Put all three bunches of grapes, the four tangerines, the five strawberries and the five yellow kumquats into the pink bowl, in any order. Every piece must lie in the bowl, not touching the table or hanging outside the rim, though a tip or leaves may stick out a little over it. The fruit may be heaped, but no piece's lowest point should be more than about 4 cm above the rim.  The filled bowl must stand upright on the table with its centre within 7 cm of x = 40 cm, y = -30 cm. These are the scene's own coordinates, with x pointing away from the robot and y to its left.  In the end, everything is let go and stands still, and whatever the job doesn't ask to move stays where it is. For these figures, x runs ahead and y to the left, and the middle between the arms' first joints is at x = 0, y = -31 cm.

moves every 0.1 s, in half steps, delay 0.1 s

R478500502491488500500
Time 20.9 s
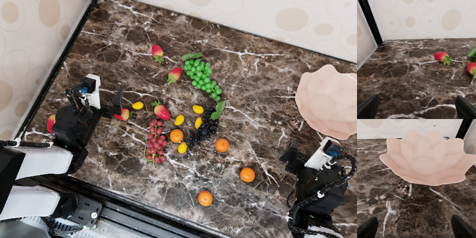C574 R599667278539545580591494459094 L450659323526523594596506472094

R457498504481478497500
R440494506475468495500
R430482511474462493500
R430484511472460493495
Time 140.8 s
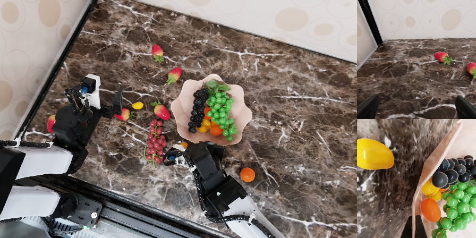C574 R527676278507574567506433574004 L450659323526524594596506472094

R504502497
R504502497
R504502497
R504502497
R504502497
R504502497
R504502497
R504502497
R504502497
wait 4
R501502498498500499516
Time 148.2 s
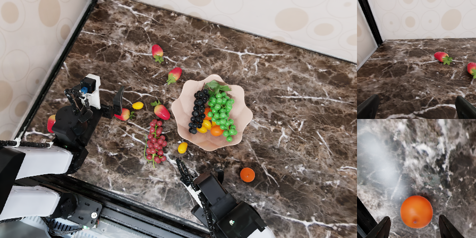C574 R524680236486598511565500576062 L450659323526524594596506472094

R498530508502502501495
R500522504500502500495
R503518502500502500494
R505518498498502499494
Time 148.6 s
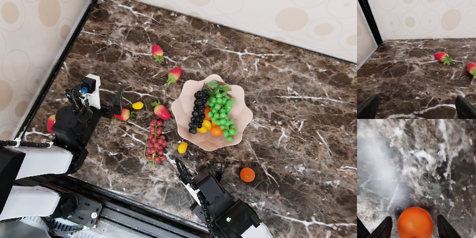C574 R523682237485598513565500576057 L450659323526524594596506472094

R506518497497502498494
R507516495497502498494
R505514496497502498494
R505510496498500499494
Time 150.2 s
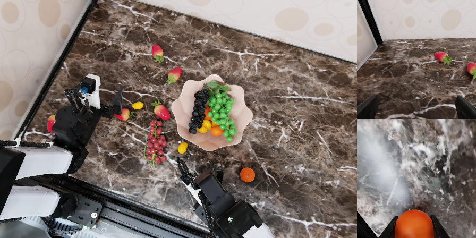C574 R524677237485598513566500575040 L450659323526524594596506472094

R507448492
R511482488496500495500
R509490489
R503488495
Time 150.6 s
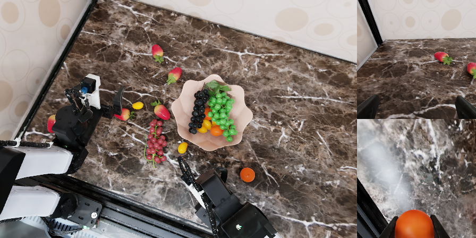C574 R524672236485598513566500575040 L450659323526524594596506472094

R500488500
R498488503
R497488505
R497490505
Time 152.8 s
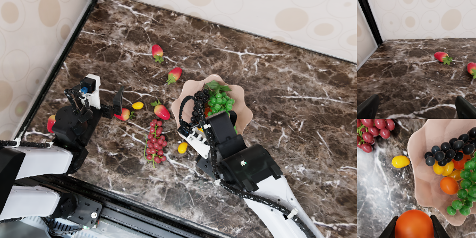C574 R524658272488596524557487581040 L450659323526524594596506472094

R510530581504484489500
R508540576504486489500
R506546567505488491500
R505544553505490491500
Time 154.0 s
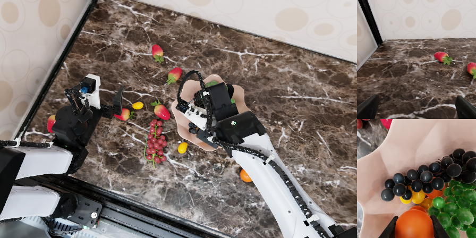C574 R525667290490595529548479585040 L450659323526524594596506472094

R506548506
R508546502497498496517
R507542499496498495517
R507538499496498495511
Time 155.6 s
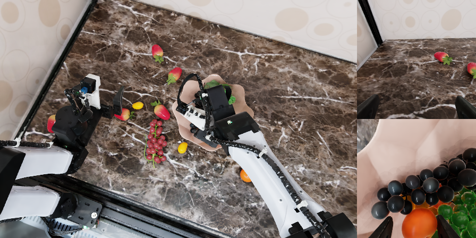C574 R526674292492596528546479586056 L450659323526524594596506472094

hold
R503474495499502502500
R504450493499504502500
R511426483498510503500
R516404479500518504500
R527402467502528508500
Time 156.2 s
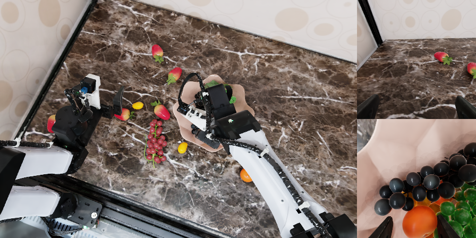C574 R528672289494597525548481586056 L450659323526524594596506472094

R534404455503536511500
R540428444503544515500
R545458436498548515500
R544480433497550514500
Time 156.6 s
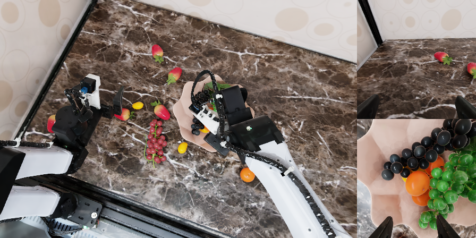C574 R534662283495597525562483577056 L450659323526524594596506472094

R542488441498550515500
R540488444501550514505
R539486451505550516505
R537486454506550517500
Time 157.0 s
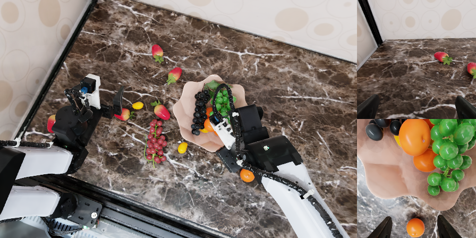C574 R543665270498598519579490560059 L450659323526524594596506472094

R536488456507550516500
R531490460507548516500
R525490468507542516500
R520488477508536514500
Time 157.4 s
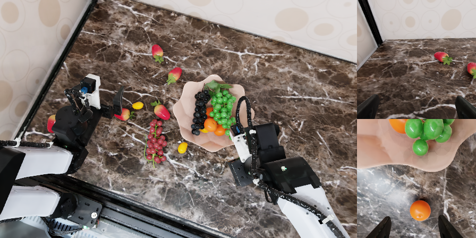C574 R550667261500599517592494539061 L450659323526524594596506472094

R507484492509524512500
R500484496509518512500
R497484496509516512500
R499486493508514511500
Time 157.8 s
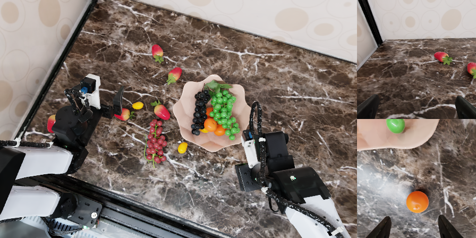C574 R554668257500599516596496526061 L450659323526524594596506472094

R498484495508514511500
R497484496510512510500
R497484496509512509500
R497484496509510509500
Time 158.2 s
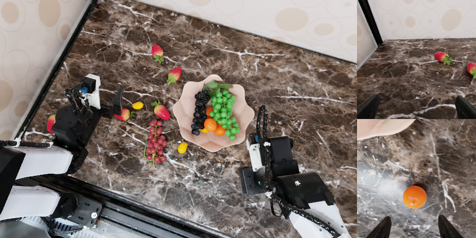C574 R556669255500599515598497519061 L450659323526524594596506472094

R496484500509510509500
R495484502509506509500
R490482506509504509500
R488480509510502508500
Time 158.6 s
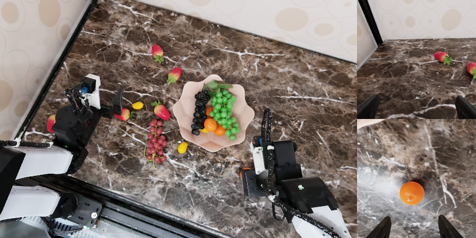C574 R557669253500599515599497515061 L450659323526524594596506472094

R485480510510500508500
R485480510510500508500
R485480510510500508500
R488482509510500508500
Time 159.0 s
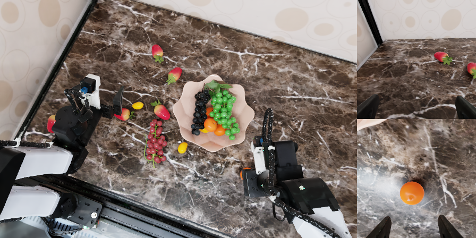C574 R557668253499599516599499514061 L450659323526524594596506472094

R491488509506500506500
R494496506
R495500504
hold
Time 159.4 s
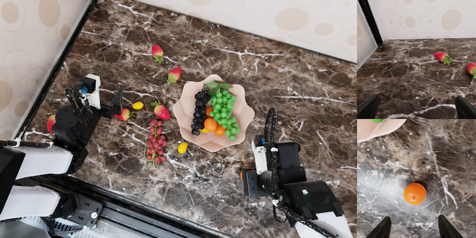C574 R556667254497598519599500513061 L450659323526524594596506472094

hold
hold
R501522503
R502542505
R501566507
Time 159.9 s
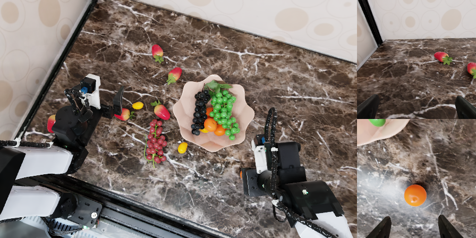C574 R556667255497598520599500513061 L450659323526524594596506472094

R500580504
R499576506
R499566511
R499550513
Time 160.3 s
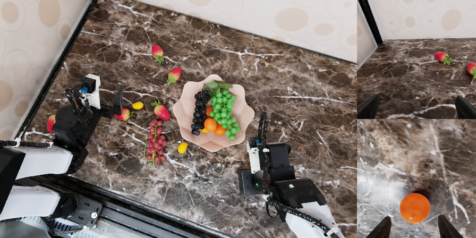C574 R556678255497598518599501513061 L450659323526524594596506472094

R499542511
R499528506501498498495
R500520500500498500495
R502514497498500499494
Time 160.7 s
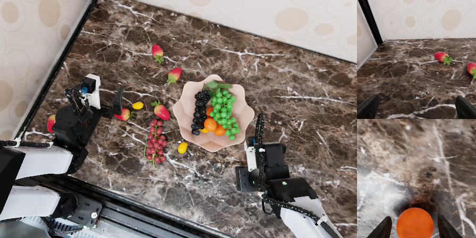C574 R556683257497598520599500513058 L450659323526524594596506472094

R502514492496500500494
R501514489494498499494
R502514488494498499494
R501514489496498500494
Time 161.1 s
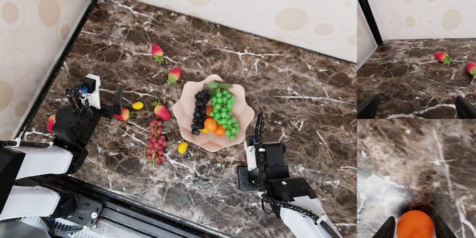C574 R555683258497598521599500513049 L450659323526524594596506472094

R500510491497498498494
R500504496498500499494
R500500500500500500494
R502500501500500500494
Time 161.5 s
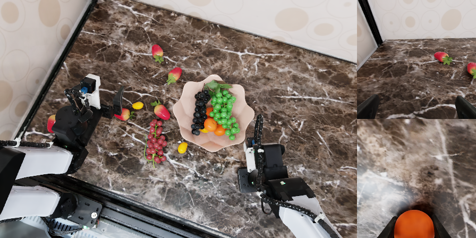C574 R556684256497598519599501513042 L450659323526524594596506472094

R500500500500500500494
R500500500500500500495
R500500500500500500507
R501478498
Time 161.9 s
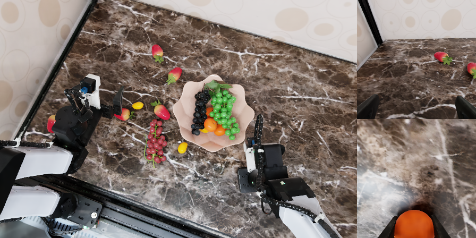C574 R556684256497598519599501513041 L450659323526524594596506472094

R500458496
R502424492
R501392494
R499410497
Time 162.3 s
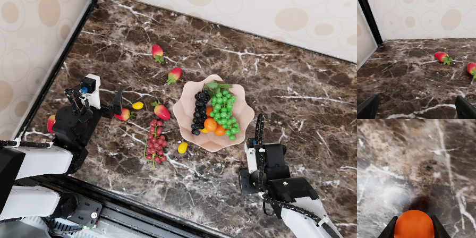C574 R556680255497598518599501513041 L450659323526524594596506472094

R500446491
R503482483
R502490488
R500488496
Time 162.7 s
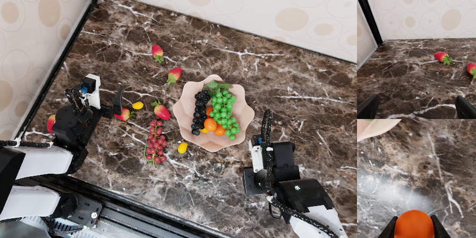C574 R556672255497598519599501513041 L450659323526524594596506472094

R499488502
R499486506
R501488507
R499490506
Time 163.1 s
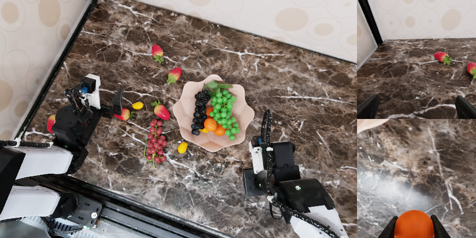C574 R556672254497598517599501513041 L450659323526524594596506472094

R500496504
hold
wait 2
R481490517503504502500
R463480534508510507500
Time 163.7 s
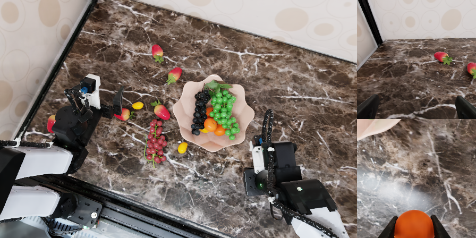C574 R556671255497598519599501513041 L450659323526524594596506472094

R448474549510514510500
R441478552507518513500
R441486552505522512500
R440486554505524512500
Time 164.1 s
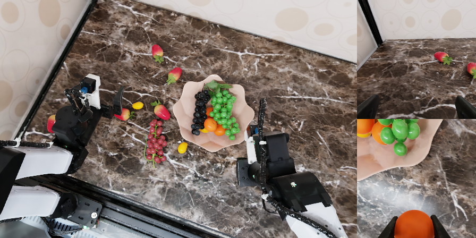C574 R548665263493596526599504509041 L450659323526524594596506472094

R438486555507524513500
R441484557508526514500
R442484559508526514500
R441484561509526512500
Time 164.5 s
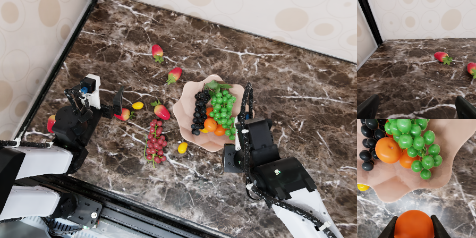C574 R538660271489595530599511501041 L450659323526524594596506472094

R439492565509526512500
R441502566510526510500
R447526562510526510500
R456542555511522509500
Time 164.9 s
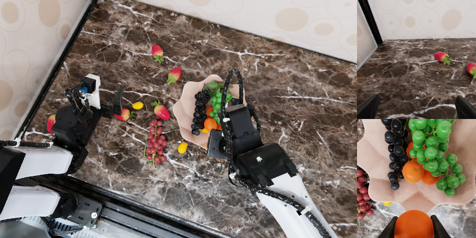C574 R528657280486592536598518492041 L450659323526524594596506472094

R470542545509518505500
R480542537509514505500
R489544528508512502500
R492544523506510501500
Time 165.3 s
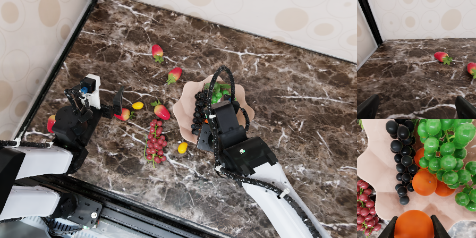C574 R523662286484590540596523486041 L450659323526524594596506472094

R494550515504508497500
R496546511502506497500
R498544508
R501542507
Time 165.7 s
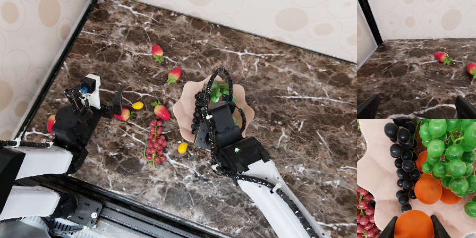C574 R522665287484590541596524485041 L450659323526524594596506472094

R502544505
R503548504
R502544501
R502536501500504496517
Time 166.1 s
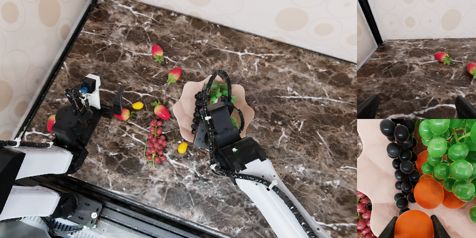C574 R522668288484590541596524484041 L450659323526524594596506472094

R503530502502504497517
R503528502502504497511
R503528502
R503524502
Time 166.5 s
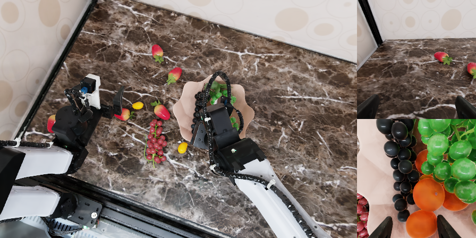C574 R522669288484589542596524484057 L450659323526524594596506472094

R502522501
R503516499
R500508500
hold
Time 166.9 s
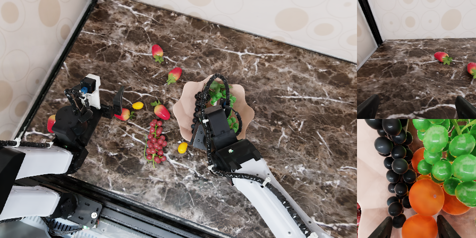C574 R522672288486590542596523483057 L450659323526524594596506472094

hold
hold
hold
R505474498500498500500 L520502484492502502500
R509448496500496500500 L538506468483506506500
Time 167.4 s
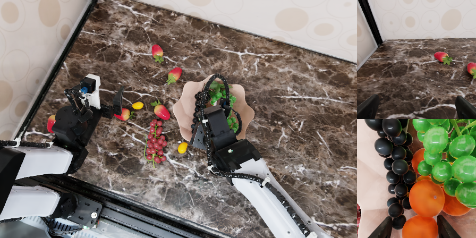C574 R522672288487590542596523483057 L450660323527524593596506471094

R523424492505490498500 L557508454476508510500
R535404490513482498500 L557518447471508511500
R552398485522474498500 L554532448463504514493
R565408481526468498500 L550538447459502516493
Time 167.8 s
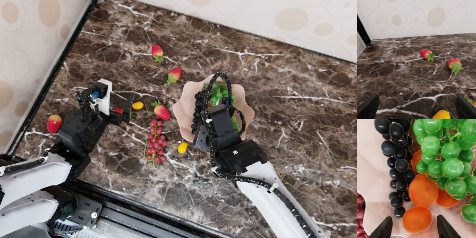C574 R524665287487589544597521487057 L460657316534530589593507463093

R575440473525460496500 L548536447460500519487
R571456475528454495500 L544536445460500519491
R568464480532450495500 L543536444462500520487
R564464483537446495500 L541534443462500520491
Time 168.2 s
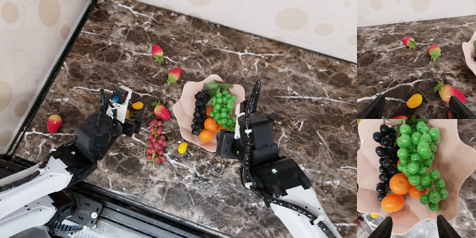C574 R539660282483585549598519502057 L472659308537546581589506456077

R561464488540444497500 L541528443464500519486
R559462489543444496500 L541526443464500519491
R556460490543442496500 L539528442463500521487
R553458486544440495500 L537532441463500521491
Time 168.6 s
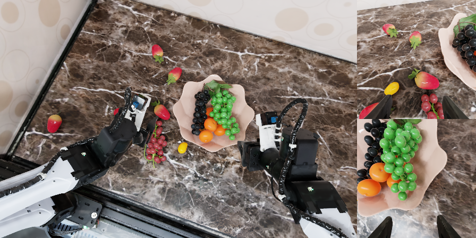C574 R553660277476580555597514521057 L483661299539559571586504450060

R552456485544440495500 L536532440465500522489
R552458481544438495500 L537530438467500523493
R549456477544438495500 L538526439467502523500
R547456473543438496500 L538524439467502523500
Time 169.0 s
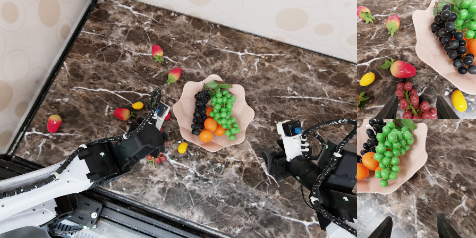C574 R568658275467572561591506542057 L493663290538572558583501445047

R517464477530450499500 L517520457474500518500
R513464480528452499500 L513522457476500519500
R512462482527454501500 L510522457476500519500
R520462481526458503500 L521520454477504517500
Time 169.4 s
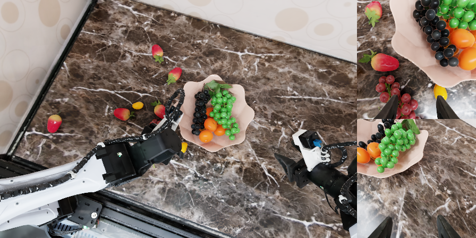C574 R576657272458565563581496559057 L499664284535580549582499443047

R511468483519468506500 L510514465481502514500
R499468481517470507500 L501514469483502514500
R496468482516474509500 L499514472485500515500
R503468483516478509500 L505514471486502513500
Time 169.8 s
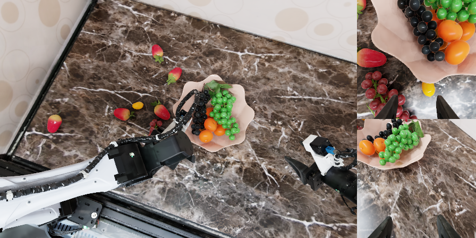C574 R582655270452562562573489568057 L503665280533584542581498441047

R502470485513480510500 L504514472488502514500
R499470486513482510500 L502512476489502512500
R498468487512482511500 L501510478489500512500
R499470486512484511500 L501510478489500512500
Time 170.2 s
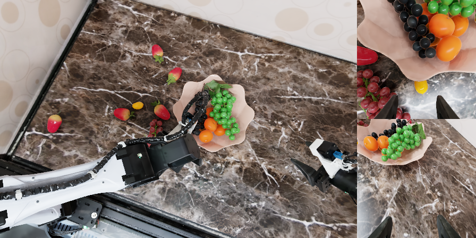C574 R585654269449560561567484572057 L506666278532587538580497440047

R498470487511486513500 L499510477489500512500
R492472489508488514500 L495510481491500511500
R487472490507492513500 L488510484493500512500
R486474492506494515500 L486508488496500511500
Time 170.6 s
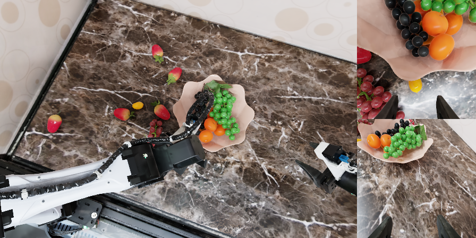C574 R587654268446559560564482575057 L508666276532588536580495440047

R485474494506496515500 L487508490496500511500
R485474494506496515500 L489508491497500510500
R487474495506498515500 L489508491497500510500
R489476496505498512500 L490506492498500508500
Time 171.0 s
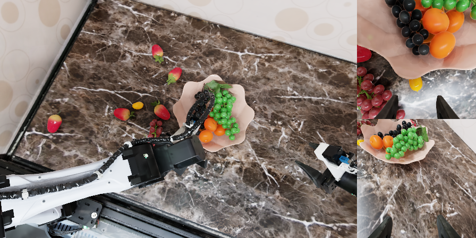C574 R587653268445558560563482576057 L507666276530589535580496440047

R492480498504498509500 L491504495497500505500
R494486499503498506500 L494502499
R497492498
hold
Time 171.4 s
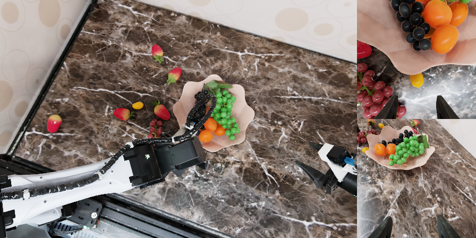C574 R585650268441554560563484576057 L506667275528590534580498440047

hold
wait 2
L504520505
L507542508
L511562513
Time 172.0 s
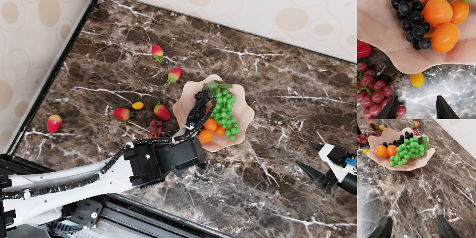C574 R585650267441554560563484576057 L507668275528590533580498439047

L508576514
L505574516
L507566516
L508548514
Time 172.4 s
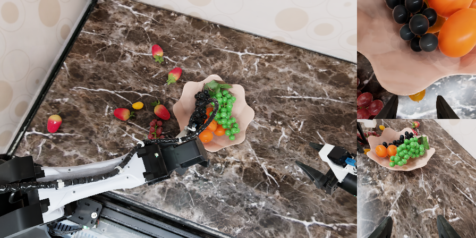C574 R585650267441554560563484576057 L508678276526591532580498440047

L508538511
L502524508504502497495
L497518505503502499495
L494514503502502501494
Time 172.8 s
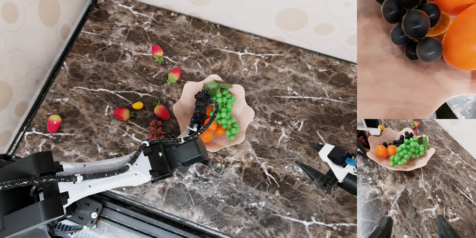C574 R585650267441554560563484576057 L510682277528590533580497441044

L490514501502502501494
L490514501501502503494
L487514502501502503494
L490512501501502503494
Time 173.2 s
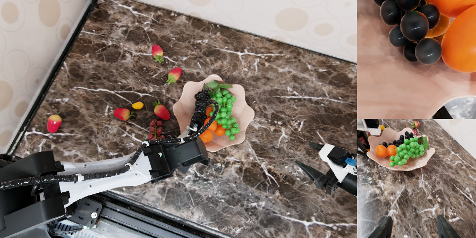C574 R585650267441554560563484576057 L510683277528590533580497440035

L493508501501502503494
L497504501502500501494
L500500500500500500494
L500500500500500500494
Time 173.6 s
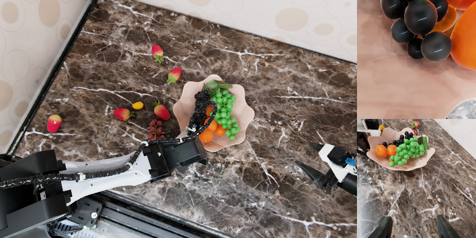C574 R585650267441554560563484576057 L509684278528590533580498440026

L500500500500500500494
L499500502500500500495
L500500500500500500495
L496480495500500500507
